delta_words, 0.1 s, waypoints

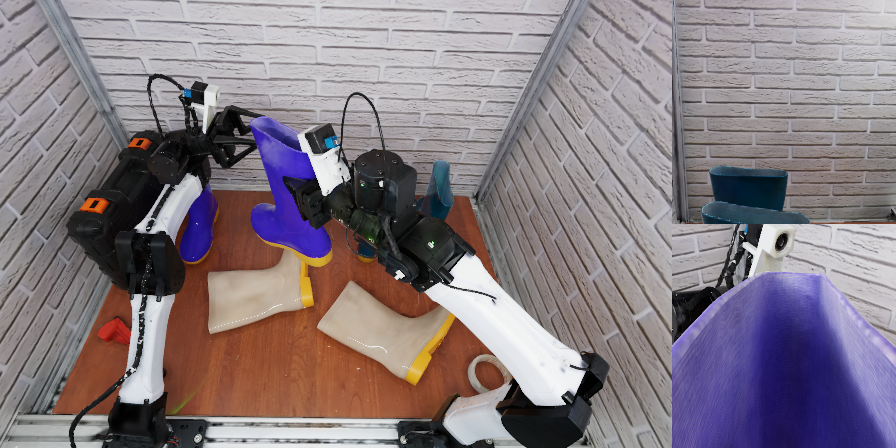R -43 386 424, -67 15 73, 73 -7 68, 51. L -149 428 597, 97 -24 -4, -5 -4 -100, 89. Camera 868, 3 77 64, 100 -4 0

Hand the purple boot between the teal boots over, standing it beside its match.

R left 3 up 33 away 21 tipaway 5 ccw 9 tipleft 7 close 41 L right 0 tipaway 1 open 1
